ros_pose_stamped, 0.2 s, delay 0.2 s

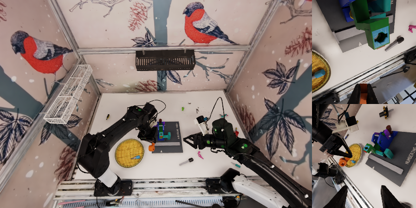R 183 -98 233, 36 76 -54, 47 -65 -60, 47. L 207 82 158, -19 -35 -92, -20 -90 39, 11. Camera -119 63 883, 64 0 -77, -2 -100 -1
right_pose: {position: {x: 0.1833, y: -0.0981, z: 0.2328}, orientation: {x: -0.864, y: -0.148, z: -0.278, w: 0.393}}
right_gripper: {position: 0.0469}
left_pose: {position: {x: 0.2065, y: 0.0823, z: 0.1578}, orientation: {x: 0.971, y: -0.120, z: -0.076, w: 0.191}}
left_gripper: {position: 0.0106}

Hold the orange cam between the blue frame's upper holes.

right_pose: {position: {x: 0.1682, y: -0.0658, z: 0.2437}, orientation: {x: -0.872, y: -0.012, z: -0.258, w: 0.417}}
right_gripper: {position: 0.0472}
left_pose: {position: {x: 0.1999, y: 0.0326, z: 0.1789}, orientation: {x: 0.957, y: 0.001, z: -0.115, w: 0.265}}
left_gripper: {position: 0.0000}
